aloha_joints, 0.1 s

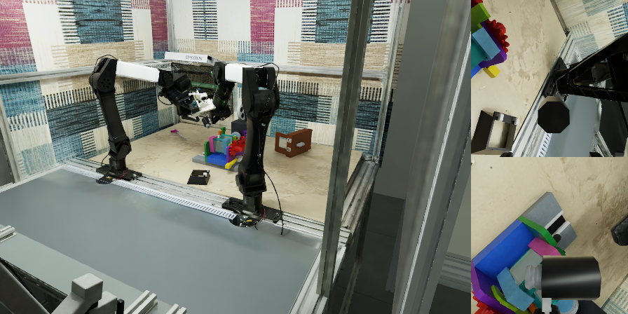R joints 51 79 79 -57 -5 -93, 213 -28 221, 25 47 -84, 51 67 53, 5. L joints -22 81 67 -53 63 -2, 220 59 232, -16 -89 -42, -45 -31 84, 48. Camera -864 -705 576, 82 44 -37, 47 -88 0
[-0.381, 1.409, 1.173, -0.920, 1.092, -0.040, 0.51, 0.892, 1.387, 1.371, -0.986, -0.085, -1.618, 0.06]

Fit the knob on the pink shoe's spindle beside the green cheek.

[-0.436, 1.409, 1.142, -0.805, 1.069, -0.133, 0.51, 0.892, 1.387, 1.371, -0.986, -0.085, -1.618, 0.00]
